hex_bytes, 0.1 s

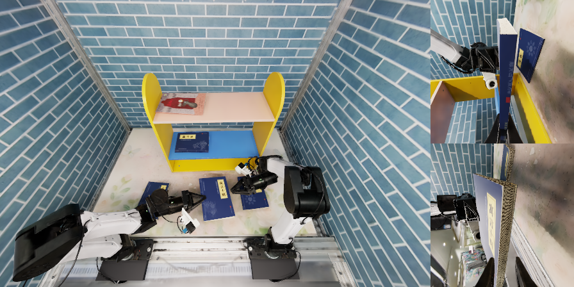R 93 658 266, -93 30 -23, 28 95 10, 22. L -48 646 226, 94 19 30, -19 98 -5, 6. Camera 801, 1 77 64, 100 -1 0

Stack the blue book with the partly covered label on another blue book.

7FB7FF8087FE7F2800C177C37807E47F57527CEFFF
